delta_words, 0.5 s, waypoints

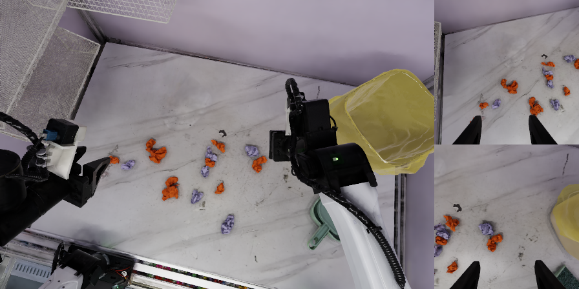R 172 575 165, 1 91 42, 100 -2 3, 59. L -248 456 97, 25 72 65, 91 5 -42, 46. Camera 770, 0 97 26, 100 0 0

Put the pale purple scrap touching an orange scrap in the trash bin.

R left 39 down 85 away 8 tipnear 7 ccw 4 open 1 L left 40 up 57 away 11 tipaway 6 ccw 11 tipright 4 open 1
